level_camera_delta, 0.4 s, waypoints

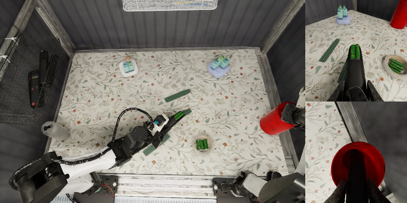R 500 686 249, 29 88 38, 90 -11 -42, 32. L 9 747 233, 72 41 57, 62 0 -78, 33. Camera 868, -6 90 43, 100 6 0

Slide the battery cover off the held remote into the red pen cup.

R504492501502500496468 L500500500500500500467
